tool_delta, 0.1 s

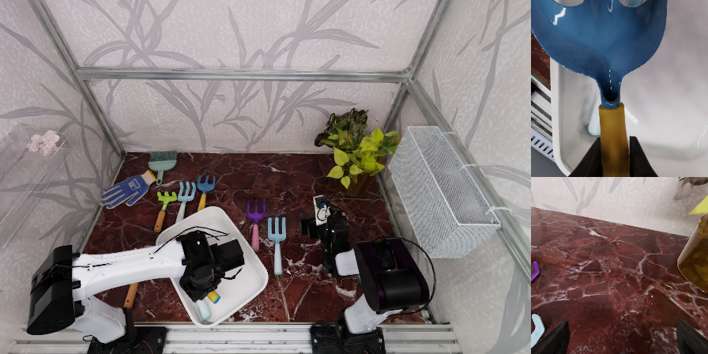R 186 802 513, -16 36 92, 97 -11 21, 94. L -163 783 253, -12 99 7, 69 3 72, 22. Camera 884, 1 77 64, 100 -1 0

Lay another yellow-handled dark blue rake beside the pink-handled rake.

R500500500 L510469484504501499478
